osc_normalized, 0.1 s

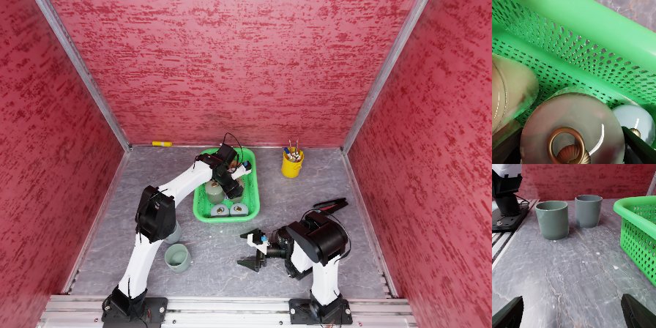R 189 -45 60, 9 97 -22, 100 -9 -1, 88. L 450 -5 80, 19 -34 -92, -86 -51 1, 88. Camera -96 -51 923, 62 0 -78, 1 -100 1

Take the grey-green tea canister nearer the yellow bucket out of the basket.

[0.000, 0.000, 0.000, 0.000, 0.000, 0.000, -1.00, -0.001, 0.001, -0.002, 0.000, 0.000, 0.000, -0.99]
